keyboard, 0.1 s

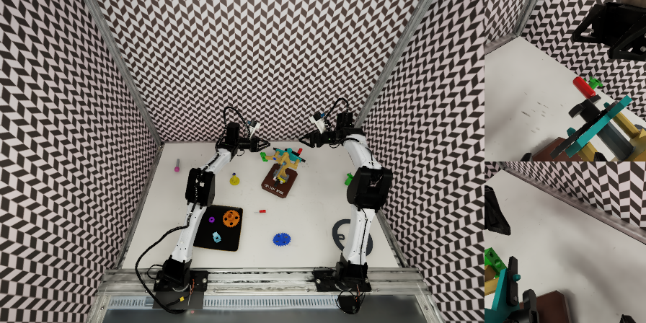R 287 673 682, -75 47 46, 63 33 70, 61. L 107 706 681, 99 13 11, 17 -55 -82, 37. Camera 881, -1 78 63, 100 2 0

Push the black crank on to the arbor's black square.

R> a3 r3 s8 i1 q3 l2 x1
